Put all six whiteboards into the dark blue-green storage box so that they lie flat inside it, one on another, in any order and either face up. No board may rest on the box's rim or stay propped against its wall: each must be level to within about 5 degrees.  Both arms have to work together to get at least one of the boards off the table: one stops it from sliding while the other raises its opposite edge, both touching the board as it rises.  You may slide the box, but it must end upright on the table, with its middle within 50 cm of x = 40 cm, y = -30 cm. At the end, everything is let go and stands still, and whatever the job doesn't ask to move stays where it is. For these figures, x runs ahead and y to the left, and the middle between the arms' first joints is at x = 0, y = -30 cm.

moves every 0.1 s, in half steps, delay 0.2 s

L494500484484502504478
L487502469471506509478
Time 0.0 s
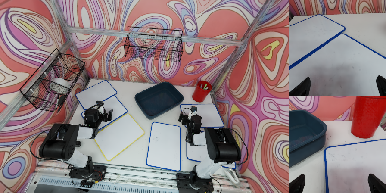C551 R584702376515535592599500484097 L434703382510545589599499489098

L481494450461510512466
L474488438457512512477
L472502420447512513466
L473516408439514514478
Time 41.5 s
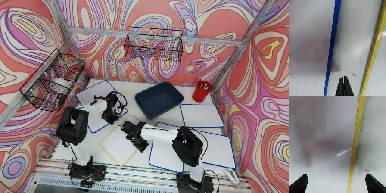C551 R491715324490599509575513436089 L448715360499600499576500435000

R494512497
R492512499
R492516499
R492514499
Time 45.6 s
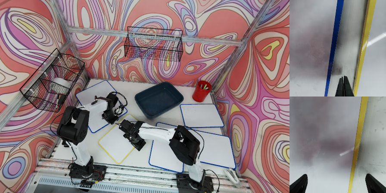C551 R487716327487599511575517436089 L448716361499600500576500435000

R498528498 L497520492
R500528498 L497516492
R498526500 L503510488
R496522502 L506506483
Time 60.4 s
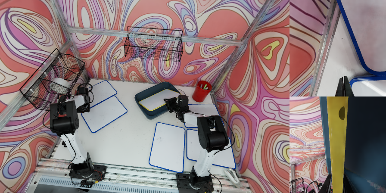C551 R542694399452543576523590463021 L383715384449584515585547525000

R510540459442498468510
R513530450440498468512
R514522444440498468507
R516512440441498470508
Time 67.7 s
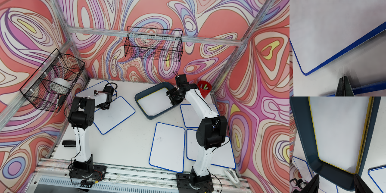C551 R546681390473588540546548425054 L417719398447580526584553509000

L551504505499506486500
L551504505499506486500
L551504507497506486500
L547504505497506486500
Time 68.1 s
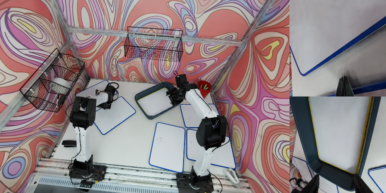C551 R546681390473588540546548425054 L419719399447581526585553508000

L540504502497504488500
L536504500499504488500
L536504500499504488500
L536504498499504488500
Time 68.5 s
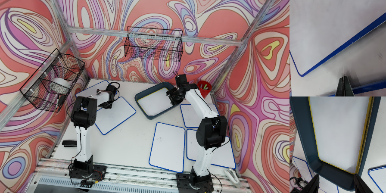C551 R546681390473588540546548425054 L421719400448581526585553507000

L536504498499504488500
L536504500499504488500
L536504498499504488500
L536504498499504488500
L536504498499504488500
L536504498499504488500
L536504498499504488500
L536504498499504488500
L516502500499504488500
L494498501499504488500
L500472502494506477500
L508446503488508465500
L513432505488506463500
L517420506491506471500
L521412510496506480500
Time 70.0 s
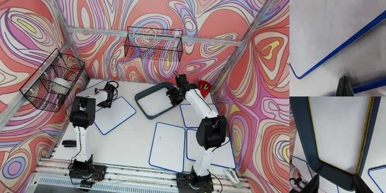C551 R546681390473588540546548425054 L421718400456587523590544503000

L519410510496506484500
L513410509499504486500
L507412507499502488500
L516394514492502483500
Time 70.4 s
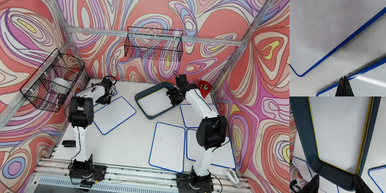C551 R546681390473588540546548425054 L424710402469593520595532499000

L529368525487504475500
L539410532487504471500
L542470514483506470500
L537522486475506474500
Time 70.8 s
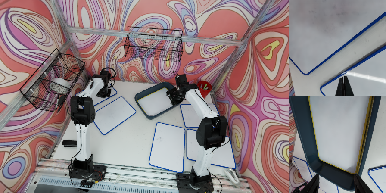C551 R546681390473588540546548425054 L428696412480596520598521498000

L526550481475506474500
L517538492483504476500
L510514501494504477500
L505488506502502484500
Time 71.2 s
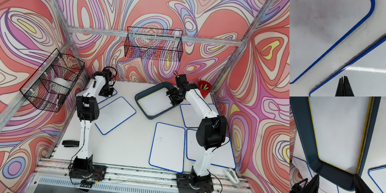C551 R546681390473588540546548425054 L433707410492599506599509494000

L503484510507502489500
L505482510510502495500
L503488508510502497500
L499484510510502499500
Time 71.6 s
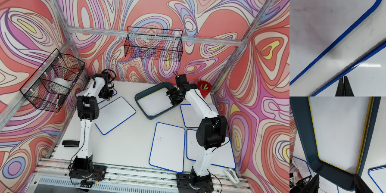C551 R546681390473588540546548425054 L434714409500600501600500494000

L499474514512502501500
L498468518514502501500
L497472514512502501500
L497474512512502501500
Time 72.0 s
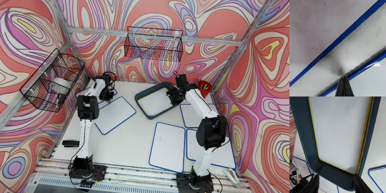C551 R546681390473588540546548425054 L434718409500600500600500494000

L499472508510502501500
L499466506508502501500
L498466504508502501500
L498466504506502501500
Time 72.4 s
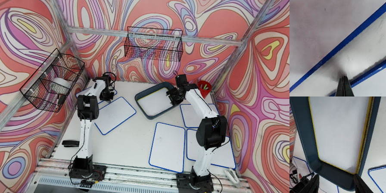C551 R546681390473588540546548425054 L434719410500600502600500494000

L498466504506502501500
L498466504506502501500
L498466504506502501500
L498466504506502501500
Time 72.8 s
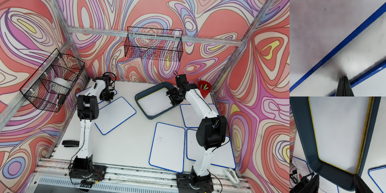C551 R546681390473588540546548425054 L434719410500600502600500493000

L498466504506500501500
L499468506508500501500
L499468506508500499500
L501472506506500499500
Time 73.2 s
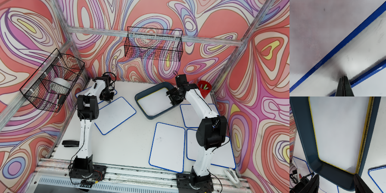C551 R546681390473588540546548425054 L434719410500600502600500493000

L500482504
hold
hold
hold
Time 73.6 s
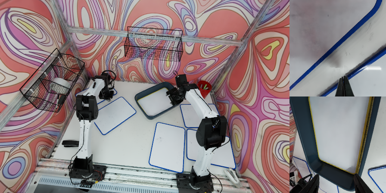C551 R546681390473588540546548425054 L434715410501600505600500493000

hold
L500502504
L500502504
L500504502
L500508498
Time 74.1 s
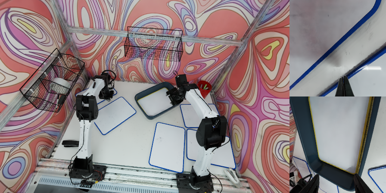C551 R546681390473588540546548425054 L434714411501600506600500493000

L500510498
L500510498
R478508484494502501508 L497518494
R457516468488506499508 L499524494
R437520452486504499513 L499528492
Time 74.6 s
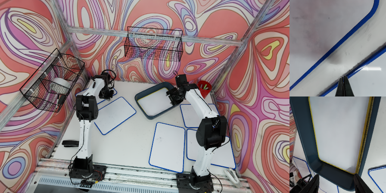C551 R546681390473588539546548425056 L434714411501600506600500493000

R426520443486502497509 L499526494
R430518441485502495505 L500522498
R460502460492504497500 L498516500
R462496462493504495508 L500518498
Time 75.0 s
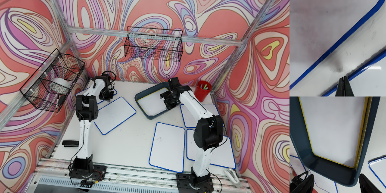C551 R534687383472591531547541422070 L434717410501600505600500493000

R457500456493504495508 L500518498
R446504447491502493505 L500520498
R455500454493500495500 L500516498
R457498454493500495508 L500516498
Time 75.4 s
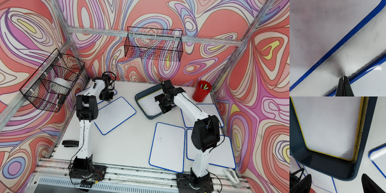C551 R527688378473592528547537420078 L434718410501600505600500493000

R457502454493502493508 L500518496
R448508447493502489505 L500520496
R459506456493500491500 L500518496
R459512456493500491500 L500516496
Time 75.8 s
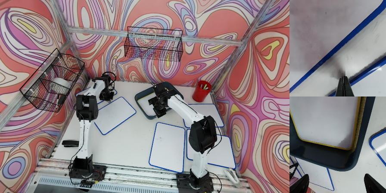C551 R518690371474594524550534420085 L434718410501600505600500493000

R460518458493502489500 L499516494
R449522453491502487500 L499516494
R460522460493500489500 L500514496
R456526460493500489500 L501510494
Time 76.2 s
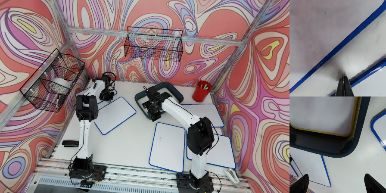C551 R509690364476595521552531421086 L434719410501600506600500493000

R456524464493502487500 L501506494
R447528457492502485500 L503504492
R458522466495500486500 L503504492
R458524462495500486500 L505506487
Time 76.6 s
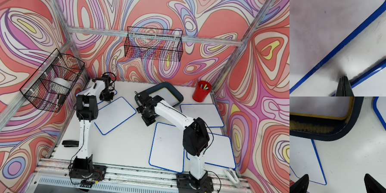C551 R500694357478596517555527421086 L434719410501600506600500493000

R458526464497502486500 L507506485
R448530461496502484500 L508508483
R463528468497502486500 L507508485
R466538467496506484500 L508508479496502500500
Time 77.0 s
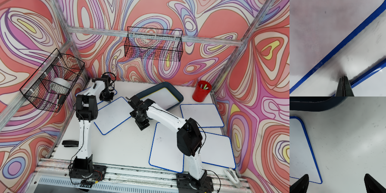C551 R491697351481597514558523422086 L434719410501600507600500493000

R471548473498512482500 L511508471
R480540484498512484500 L509508473
R491548489499508486500 L513508467492502501500
R504550496501506490500 L516508462492502501500
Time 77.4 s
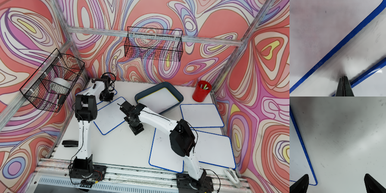C551 R484702346486598512558518421086 L434719410501600509600500493000

R508552503503504492500 L521508454492504501500
R510560503501504492500 L525508445490504501500
R506544503501502494500 L529508445490504501500
R505530506501502494500 L529508445490504499500
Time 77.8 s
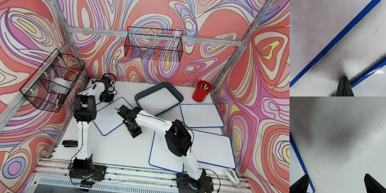C551 R483709344488599512557516419086 L435719408500599510600501492000

R506520503501502494500 L529508447490504499500
R508516501501502494500 L529508447490502499500
R510516501501502492500 L531508445490502499500
R512516499499502492500 L530508443490502499500
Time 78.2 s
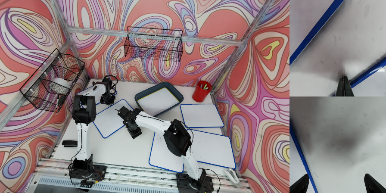C551 R482711345487598513557517419086 L437719403499599510599502489000

R510514499499500492500 L537508434490504497500
R508512497499500494500 L543508425490506497500
R506506497 L552508418490508497500
R504502498 L558508414490508497500
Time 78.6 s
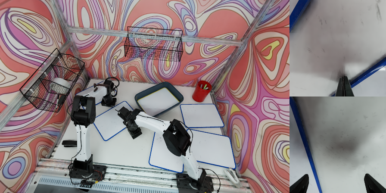C551 R483713345490599513556517419086 L441719396499599510599502487000

R504500498 L556508420490508497500
L551508426492506497500
L540506442492504497500
L533506450492502497500
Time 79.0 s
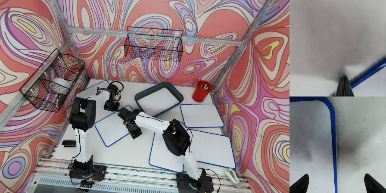C551 R483713345490599513556517419086 L447719387499600510598503482000

L522496464490514499500
L513486473490528499500
L508470479488540499500
L505454487488550501500
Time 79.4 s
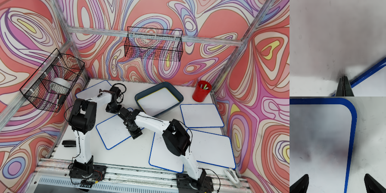C551 R483714345491599513557516419086 L451719383499600509598503479000

L504442502490552501500
L505440508492554501500
L505446506492556501500
L502456502488556503500
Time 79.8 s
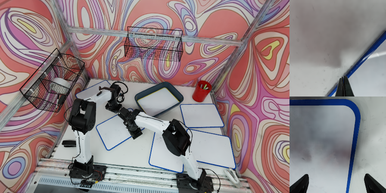C551 R483714345491599513557516419086 L452711384500600507589503455000

L505472506486556503500
L507482511484554504500
L505506506484554504500
L504526496486554503500
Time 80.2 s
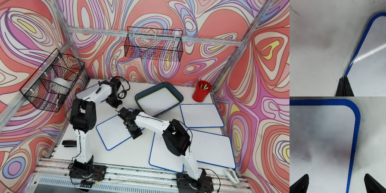C551 R483714345491599513557516419086 L453704388500600506575504434000

L501542486486540501500
L501544488490526501500
L501544490492514501500
L501542492494508499500
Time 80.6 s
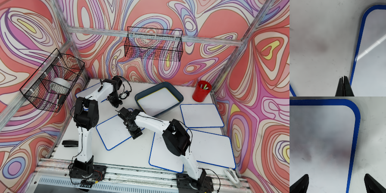C551 R483714345491599513557516419086 L453706389499600502561502421000

L504538496496504498500
L504534498
L504534498
L504534498
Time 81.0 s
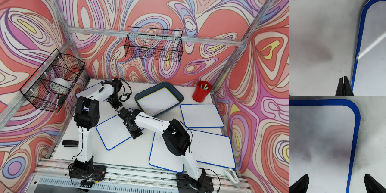C551 R483714345491599513557516419086 L453710388499600501558502419000

L504534496
L504528496
L503522494
L503518494
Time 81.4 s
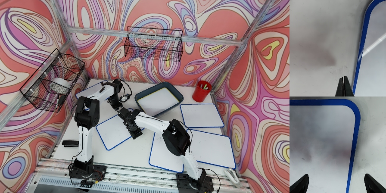C551 R483714345491599513557516419086 L453713388499600501558502419000

L503518492
L503518492
L501516492494502499500
L503514494
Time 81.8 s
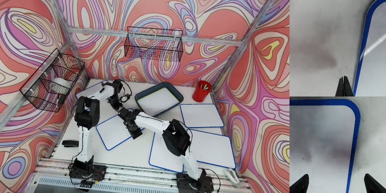C551 R483714345491599513557516419086 L453713388499600502558502419000

L501510494
L502504496
hold
hold
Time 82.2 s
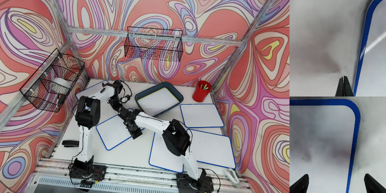C551 R483714345491599513557516419086 L453715388499600499557500418000

hold
R498506500 L500504500
R498512500 L500508500
R498518498 L500514500
R498520500 L500520500
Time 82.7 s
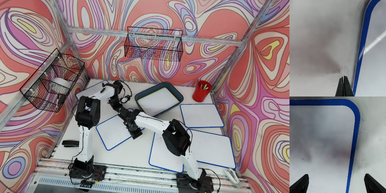C551 R484714345491599513557515419086 L453716387499600499557499418000

R494522503 L500520502
R492522503 L500520504
R492524505 L500516504
R494526503 L500514504
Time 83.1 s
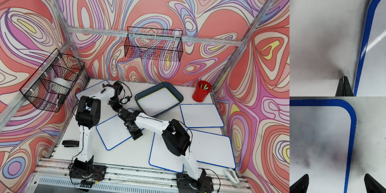C551 R484716344492599512557515419086 L453718387499600498557499418000

R494526503 L500510504
R494526503 L500508504
R492522505 L502506498
R491522509500502498500 L505504493
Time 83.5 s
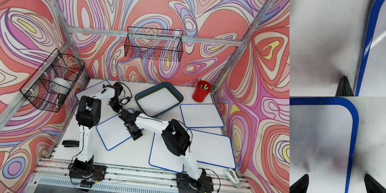C551 R484717344491599513557516419086 L453719387499600498557499418000

R491522509 L511504485
R491522509 L517504474
R493522509 L519504470
R493522507 L524504463
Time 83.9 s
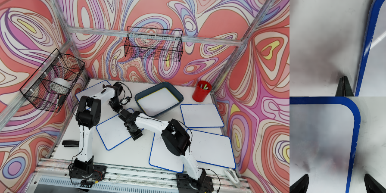C551 R484717345490599513557516419086 L453719387500600500557500418000

R495520507 L530504455
R496520504 L531504451
R496520504 L529504451494498501500
R496518504 L525506453494496499500
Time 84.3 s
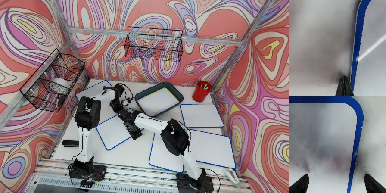C551 R483717345491599513557516419086 L455719385499600502557503418000

R496518504 L524506457492496499500
R493516509502502502500 L518506462492496499500
R491512513504502504500 L516506464490498499500
R491512513504502504500 L515506466490498499500
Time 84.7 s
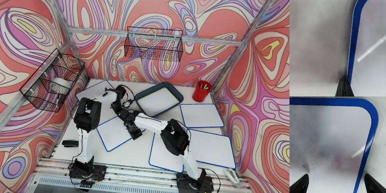C551 R483717345491599513557515419086 L458719382498600504557504418000

R488510517507502505500 L515506466490498497500
R484506522511502507500 L515506466490498497500
R484506522511502507500 L514508464490500499500
R484506522511502507500 L513506469490500499500
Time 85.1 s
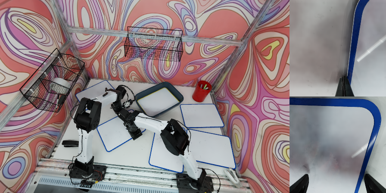C551 R483717345491599513557515419086 L458719381498600504558504418000

R484506522511502507500 L508506475490500499500
R484506522509502507500 L507506473490500497500
R484506522509502507500 L508506475490500497500
R484506522509502507500 L507506473490500497500
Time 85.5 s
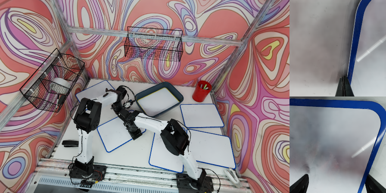C551 R483717345491599513557515419086 L459719381498600504558505419000

R484506522511502507500 L508506475490500497500
R484506522511502507500 L507506473490500497500
R484506522509502507500 L507506473490500499500
R484506522509502507500 L508506475490500499500
R484506522511502507500 L508506475490500499500
R484506522511502507500 L507506473490500499500
R484506522509502507500 L508506475490500499500
R484506522509502507500 L507506473490500499500
R484500524520502514500 L512506477490502499500
R483494526531502523500 L516504480490502499500
R481486528543502530500 L516504480490502499500
R479480532550502533500 L516504480490502497500
R479474530552502535500 L516504480490500497500
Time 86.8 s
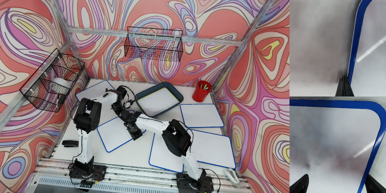C551 R483717345487598518556522420086 L459719381498600504558505419000

R481468530552502535500 L516506480490500497500
R483456528552504535500 L514510480490502497500
R485444526550504535500 L514514480490502497500
R488426521548504535500 L512518483490502497500
